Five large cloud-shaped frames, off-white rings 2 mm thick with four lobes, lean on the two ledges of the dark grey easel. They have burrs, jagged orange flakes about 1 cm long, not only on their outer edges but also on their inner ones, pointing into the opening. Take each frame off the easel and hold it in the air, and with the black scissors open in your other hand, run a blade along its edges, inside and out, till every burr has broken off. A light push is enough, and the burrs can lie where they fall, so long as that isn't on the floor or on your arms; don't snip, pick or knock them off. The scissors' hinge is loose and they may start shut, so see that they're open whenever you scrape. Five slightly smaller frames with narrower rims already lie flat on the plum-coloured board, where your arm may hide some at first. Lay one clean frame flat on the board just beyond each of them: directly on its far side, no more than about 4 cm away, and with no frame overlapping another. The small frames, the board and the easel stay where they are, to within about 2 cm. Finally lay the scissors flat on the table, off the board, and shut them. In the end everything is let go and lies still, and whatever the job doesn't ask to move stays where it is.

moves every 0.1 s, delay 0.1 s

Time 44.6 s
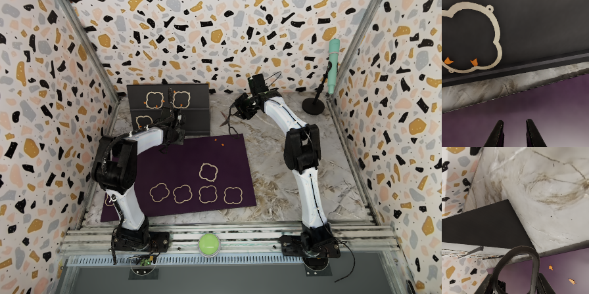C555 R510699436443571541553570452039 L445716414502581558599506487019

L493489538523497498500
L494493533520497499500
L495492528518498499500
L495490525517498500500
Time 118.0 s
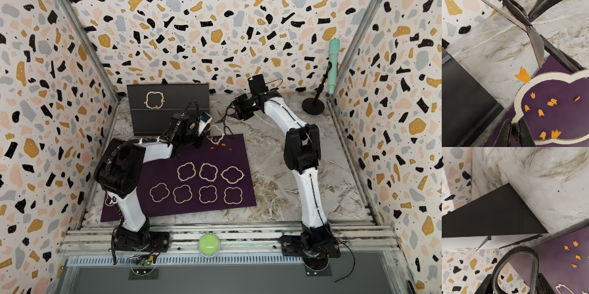C555 R506698433434567534538569438039 L481705411557551565569514429007

R497496497497500503490 L513488496503508494495
R498496497498500503490 L511488497503507494495
R497496497498500503490 L511487497504507494495
R496496497498499503490 L511485498505507494495
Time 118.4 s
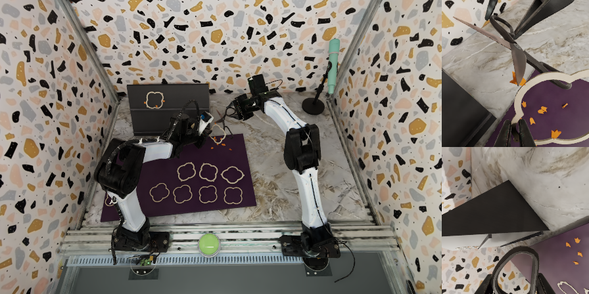C555 R505698433433566533536568437039 L485702410564547561565512424007

R497495496498499503490 L511484499506506494495
R503499502500502499490 L507490499504504496495
R509503507502506495490 L503495499502502498495
R518507514505510488490 L496503502499497501495
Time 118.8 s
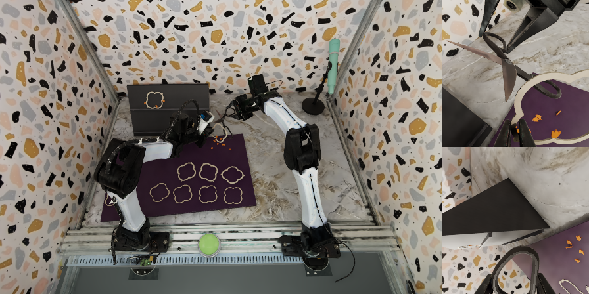C555 R505698432432566533535568436039 L487700410568542560561511422007

R527510520507513483490 L490510505497493504495
R518505513507506487490 L492496510504493501495
R506499504507497493490 L496482514510495498495
R497496498506491497490 L500473515514497496495
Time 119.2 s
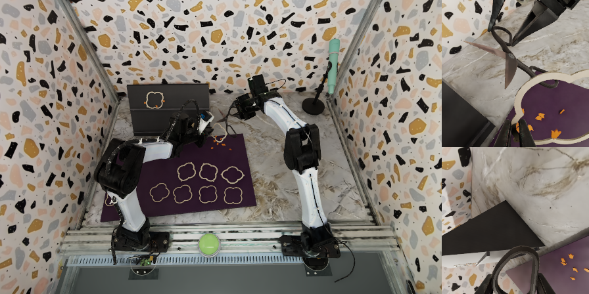C555 R510700436442571540537567436039 L486700411566543562563513424007

R493494495505489500490 L502468514516497494495
R489492491503488503490 L505467510515500493495
R486490489502487506490 L508467506515503492495
R483487484499486510490 L509471501512505493495
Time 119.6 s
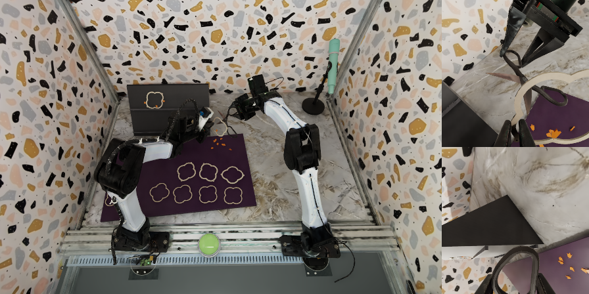C555 R508699435439569538542569441039 L487693414567532567564519426007

R480484481497486513490 L510475498510507494495
R486488487499489508490 L503482502508501496495
R494493495502494502490 L496487508506495498495
R500497500504496499490 L491493511504492500495
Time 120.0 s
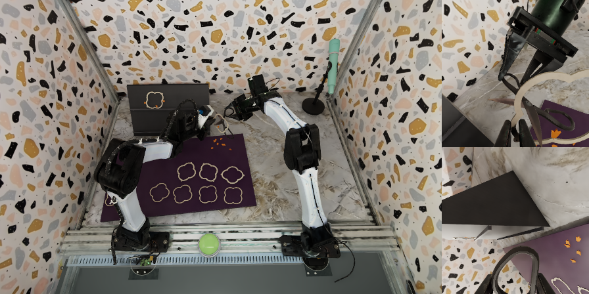C555 R504697431429564530541572444039 L489688414571524566563522425007

R502498501504497498490 L489498512502490501495
R502498501505498497490 L489497511503491500495
R502498502505498497490 L490494511504491500495
R503499502505498496490 L489494512504490500495
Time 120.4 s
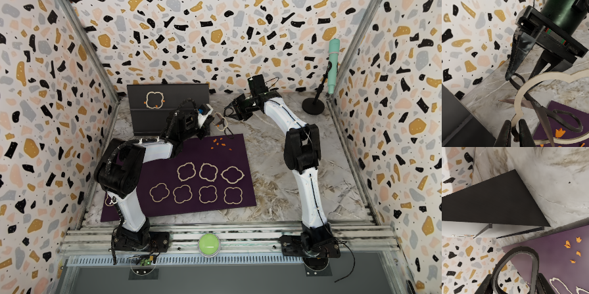C555 R504697431429563530542573446039 L487687415568523569565523428007

R504500502505498495490 L488495512503490500495
R506501504505500494490 L488502510500491501495
R508502506505501493490 L488508508498491503495
R512504509505504491490 L489512505496492503495
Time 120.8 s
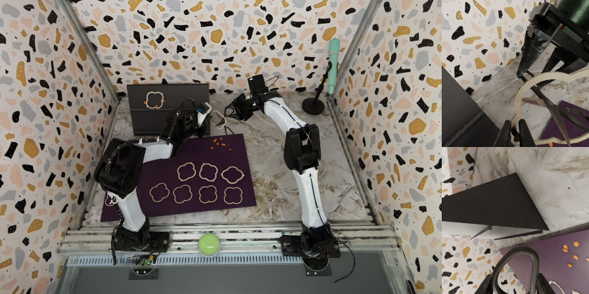C555 R504697432430564531545573449039 L485687418562523575570525434007

R513505510505506490490 L490516503494494504495
R513505510504507490490 L492517501493495503495
R513504509504506491490 L492516501494495503495
R513503508503506492490 L492514501494495503495
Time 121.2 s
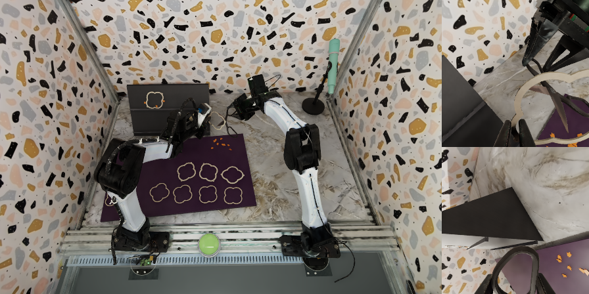C555 R507699434437568537547572449039 L483690418559528576572525435007

R512503508503505492490 L492514501495495503495
R511502507503505492490 L493513501495496503495
R508501505502503494490 L495509500496497502495
R506500503502502496490 L498506500498499501495
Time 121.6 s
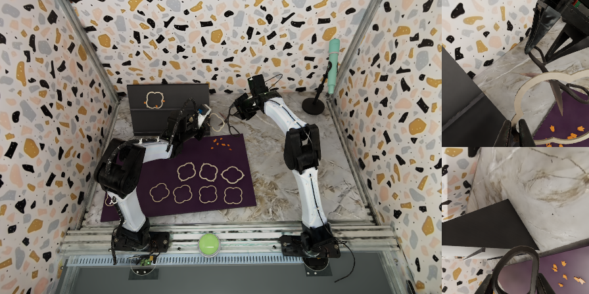C555 R510700436442571541549570448039 L482693418556532576573524436007

R504499501501501497490 L498503500
R503498501 L498502501
R503498501 L498502501
R503498501 L498502501
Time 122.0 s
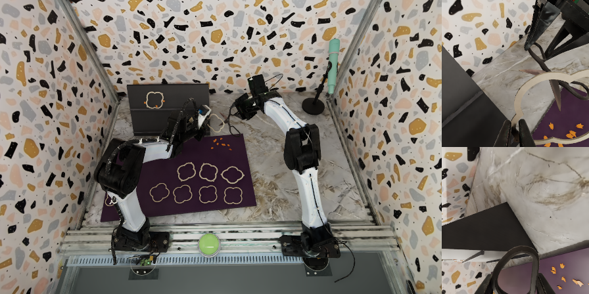C555 R510700437444571542549569447039 L482693418556533576573523436007

R503498501 L498502501
R502498501 L498502501
R501497501 L498502501
R500497501 L498502501
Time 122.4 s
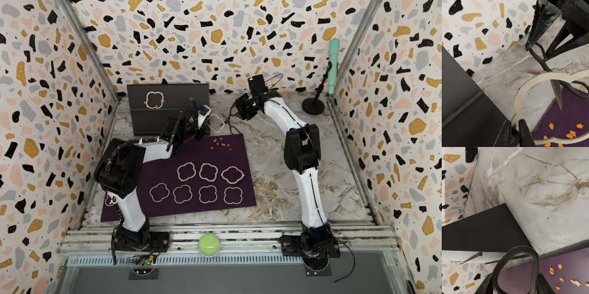C555 R511700436445572542550569447039 L482693418556533576573523436007

R500498501 L499502501
L499502501
L499502500
hold
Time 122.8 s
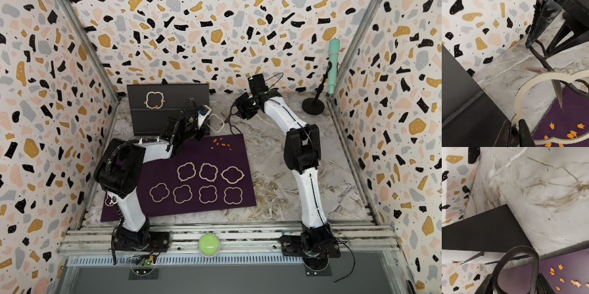C555 R511700437445572542550569448039 L482694418556534576573523436007

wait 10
R498500498501497500490 L495499492494498502495
R496499497503494500490 L489496485490496503495
R496499497502494500490 L482496478485495505495
R497499498502495501490 L478495475483494506495
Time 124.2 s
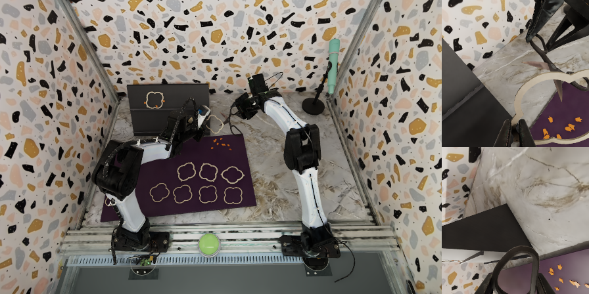C555 R511700437445572542552569450039 L480693416554538575574522436007

R498499498501497501490 L472507474480493507495
R498500498 L468518474477492508495
R497500498 L462524476476491508495
R497500498 L459523476476490508495
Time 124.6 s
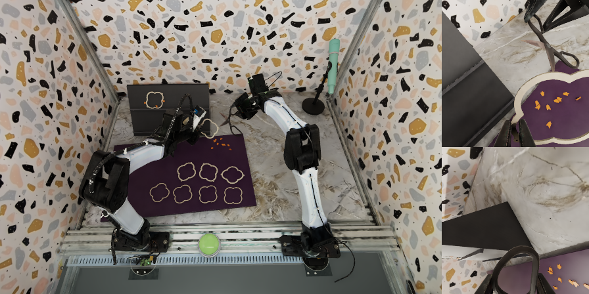C555 R510699436444572542553570452039 L473694408547553571575518437007

R498500499 L459520475477490508495
L460517475477491507495
L460516474477491507495
L460517473477491508495
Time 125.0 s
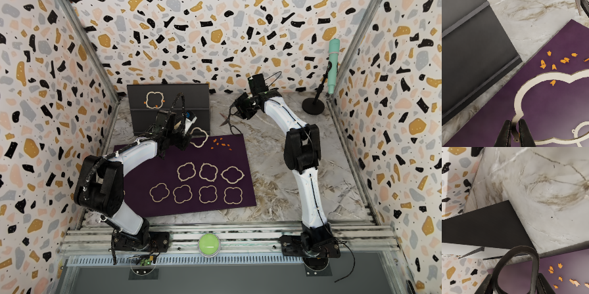C555 R510699436443571541553570452039 L463700402537569562579512440007

L460518471477492508495
L461517470477492508495
L460517470478493508495
L461517470477493508495
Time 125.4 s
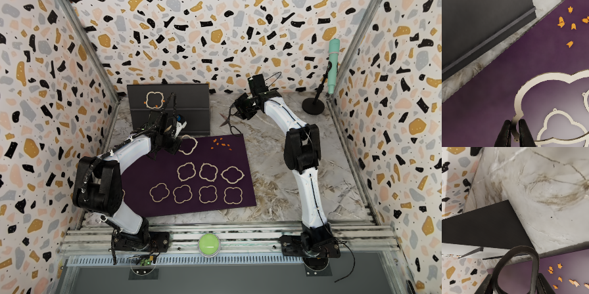C555 R510700436443571541553570452039 L450706395526583549584505447007

L461520469476493509495
L461522468475493509495
L461524467475494509495
L461523465474494509495
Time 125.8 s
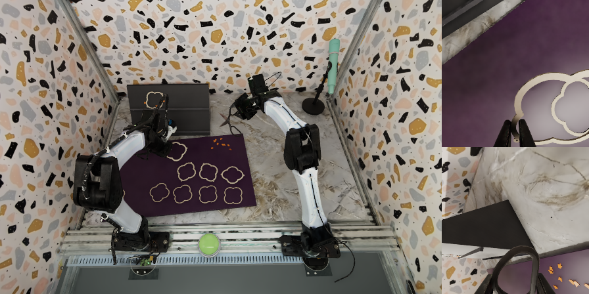C555 R510700436443571541553570452039 L437711388514594532589503454007

L462522467475494508495
L466521469477495507495
L475516474481496506495
L485517480485498504495
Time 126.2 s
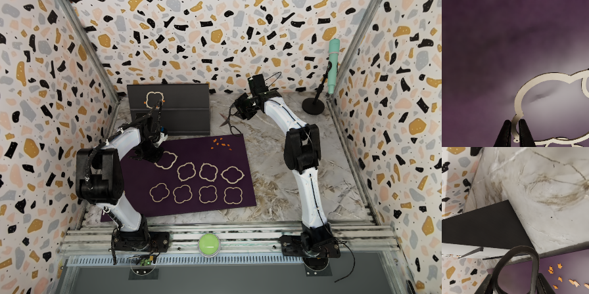C555 R510700436443571541553570452039 L427717382506599516592501460007

L491517486488499503495
L493518489490499502495
L494518489491499502495
L494516490492499501495
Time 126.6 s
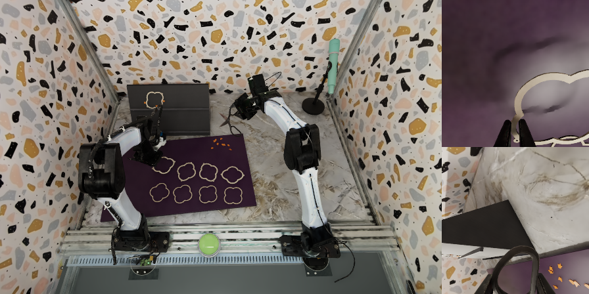C555 R510700436443571541553570452039 L424723379502600506592501462007

L495515490492498501495
L495514489492498501495
L496514488493499501495
L497514488493499500495
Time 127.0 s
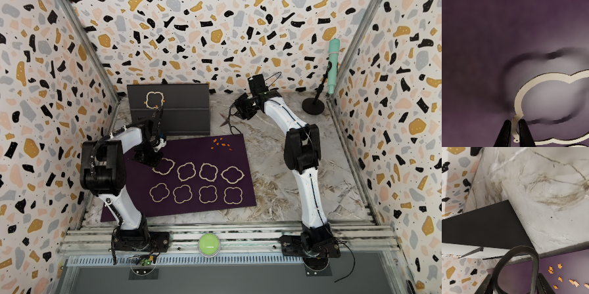C555 R510700436443571541553570452039 L423726379501600504593501462007

L497515488494499500495
L497512489494499500495
L497509489494499500495
L497507490494499500495
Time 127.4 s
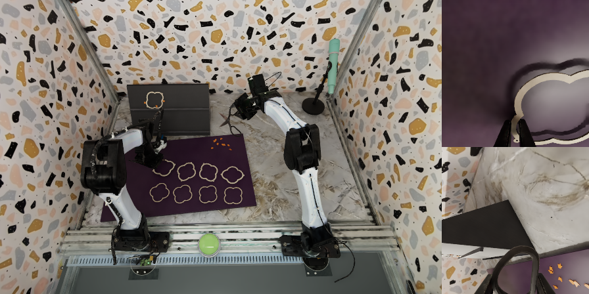C555 R510700436443571541553570452039 L423728379500600504593501462007

L497507489493499500495
L497507488493499500495
L497506488493499500495
L498504490494499500495
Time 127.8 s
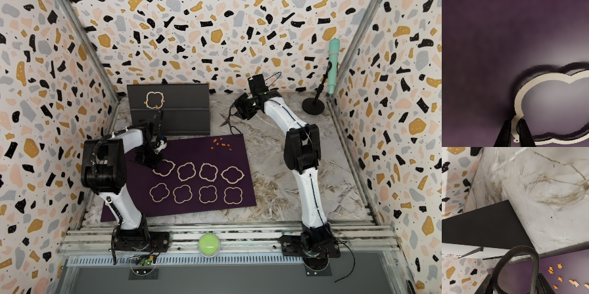C555 R510700436443571541553570452039 L423729379500600504593501463007

L499502492496499500495
L500501494497500500495
L500500495
L500500495
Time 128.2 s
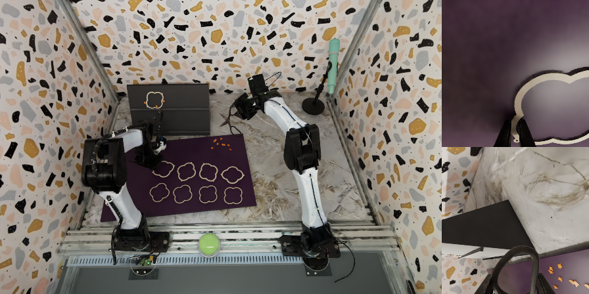C555 R510700436443571541553570452039 L422730378500600501593500463007

L500500496
hold
hold
hold
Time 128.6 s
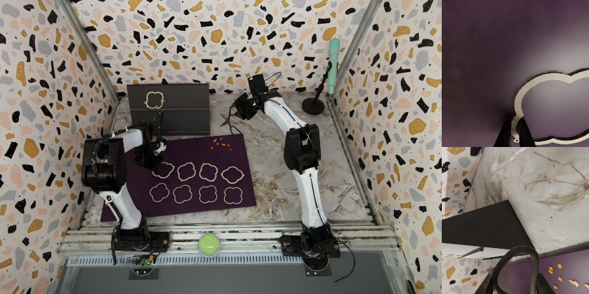C555 R510700436443571541553570452039 L422730377500600499593499463007

hold
L500500500500500500514
L500500500500500500510
L500500501500500500507
L499500502
L500500502
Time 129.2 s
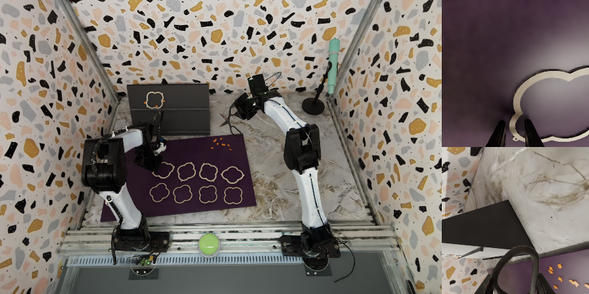C555 R510700436443571541553570452039 L422730376500600499593499463017

L500500502
L500481502
L500462502
L500456514504493497500
L501457525508486493500
L502463529510481490500
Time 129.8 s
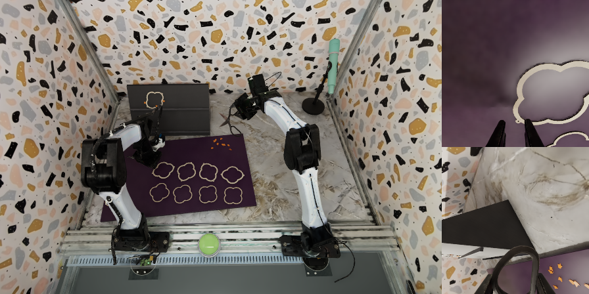C555 R510700436443571541553570452039 L421723378501600498594499465017

L505468530510478487500
L507470532510478486500
L509471535510477485500
L509473536510477485500
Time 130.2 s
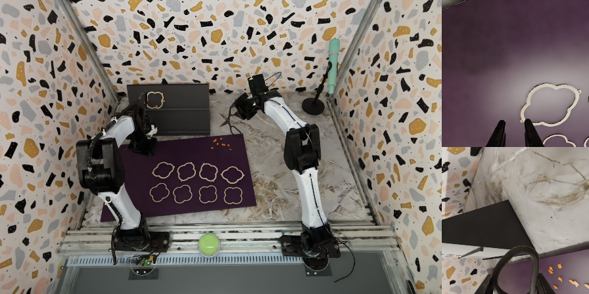C555 R510700436443571541553570452039 L420713388508599509599493484017

L509474536510477484500
L509473537510477484500
L508472538511476484500
L508471541512476484500
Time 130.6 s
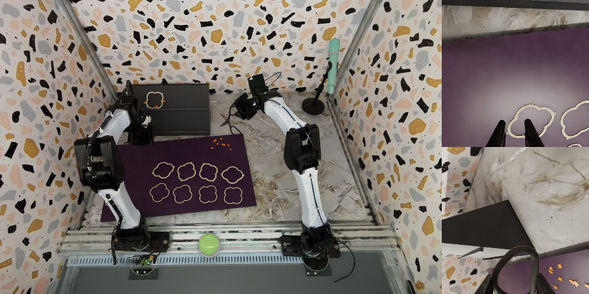C555 R510700436443571541553570452039 L421707397516597519598482506017

L507470542513476485500
L506469545513477485500
L506468546514477485500
L505467546515476485500
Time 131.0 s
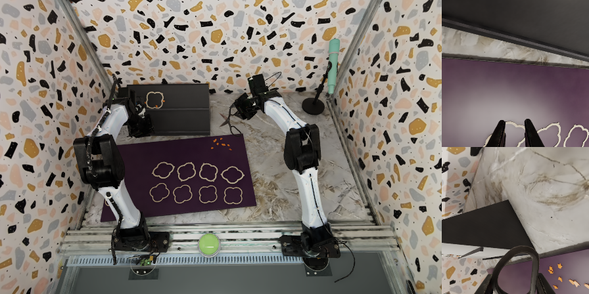C555 R510700436443571541553570452039 L422700407521593531592470526017

L505466546515476485500
L504465547515476485500
L504464549516477485500
L505463548516477485500
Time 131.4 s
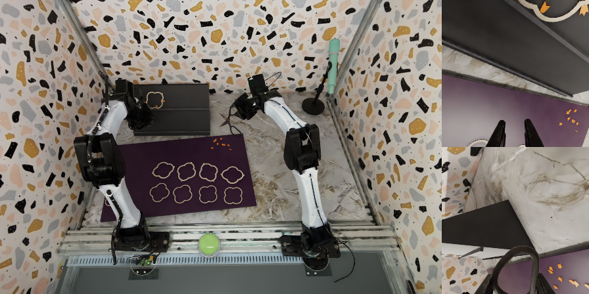C555 R510700436443571541553570452039 L422694417522587544579458544017

L506463548516477485500
L506461548516477486500
L506461548516477486500
L507465546517478487504
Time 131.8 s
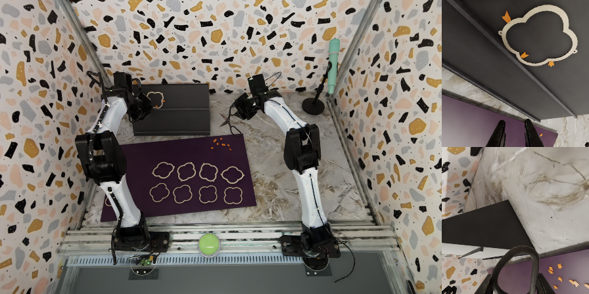C555 R510700436443571541553570452039 L421687428520580556560445557017

L506469545517477487500
L504476543517477488500
L503479543517476488500
L502483540517477489500
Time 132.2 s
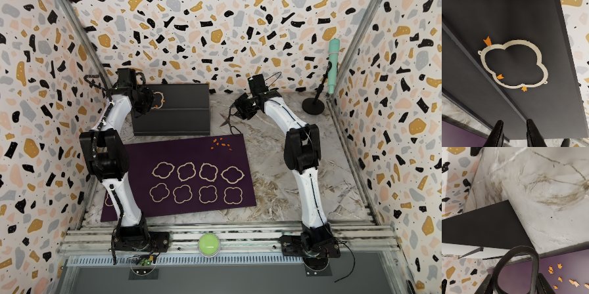C555 R510700436443571541553570452039 L421684438514573566540434564020

L502486536517479490500
L502488530515482491500
L502490523512488494500
L503491520511490495500
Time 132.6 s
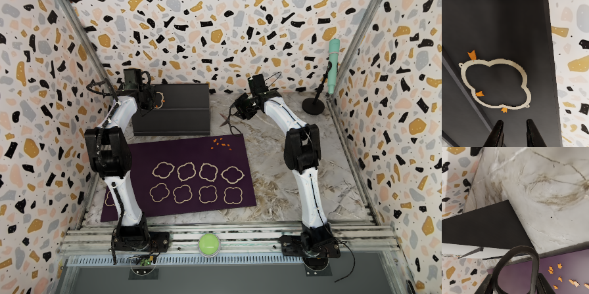C555 R510700436443571541553570452039 L421684445506567574521426564020

L504492518511492496500
L505493518511492496500
L506494518510492496500
L506495518510492495500
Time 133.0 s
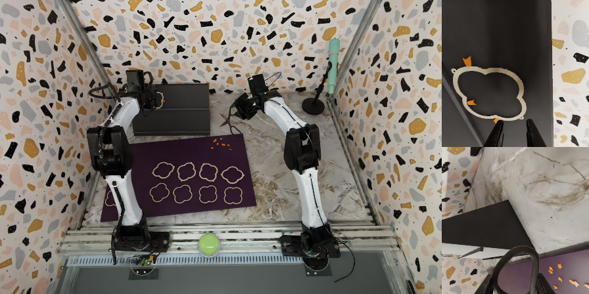C555 R510700436443571541553570452039 L420685448502564577514424563020

L505494516510493496500
L505492513509495497500
L506490511508497498500
L506488509508499499500
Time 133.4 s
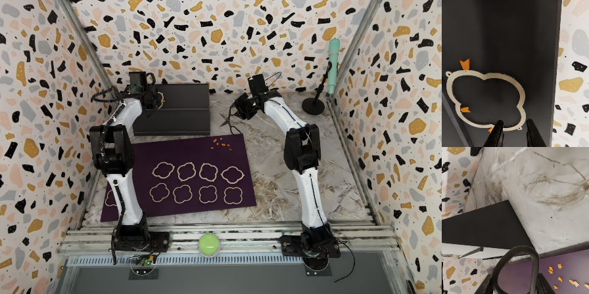C555 R510700436443571541553570452039 L420687450498562579506421562020

L507489509507500500500
L507490508507500500500
L507490508506500500500
L507491507506500500500
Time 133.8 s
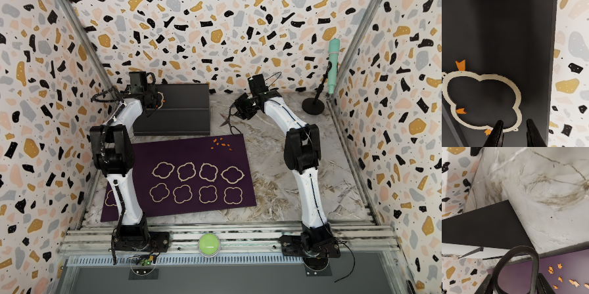C555 R510700436443571541553570452039 L420686451498560580505420560020

L504493505504500500500
L501495503
L499498501
hold
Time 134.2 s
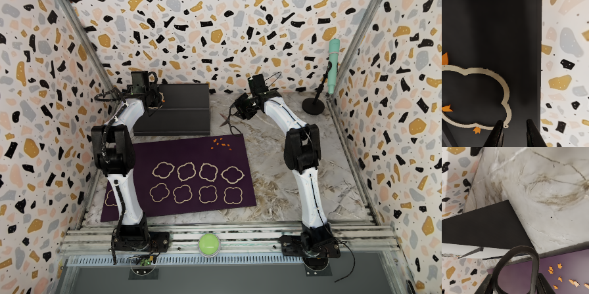C555 R510700436443571541553570452039 L422684453498557582505418557020

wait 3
L501505503
L502508505499501500500
L502509506
L503507507
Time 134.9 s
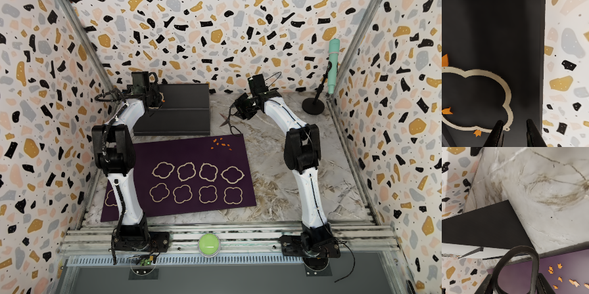C555 R510700436443571541553570452039 L422686453498557582505418557020

L504502508500502500500
L505498509
L505494508
L505495507
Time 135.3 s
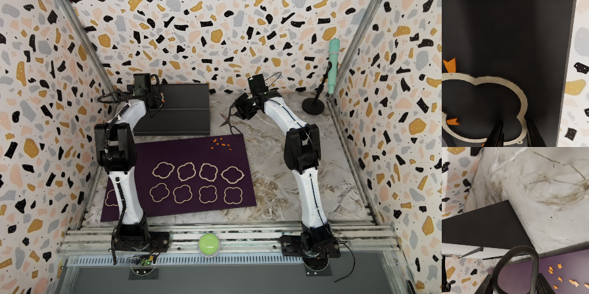C555 R510700436443571541553570452039 L422690454498559581505420559020

L506496508
L506496508
L506496507
L506497505
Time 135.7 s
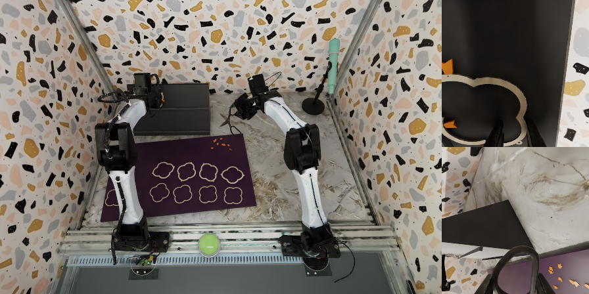C555 R510700436443571541553570452039 L422690455498559581505419559020

L506497505
L505497505
L505497505
L505497504
L505497503
L505497502
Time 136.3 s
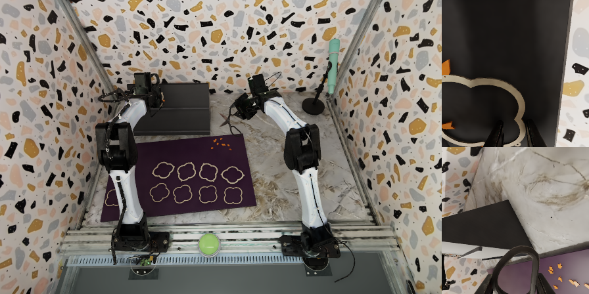C555 R510700436443571541553570452039 L422690456498559581505419559020

L505497501
L504498501
L504498500
L504498500
L504498500
L503498500
L503498500
L503498500
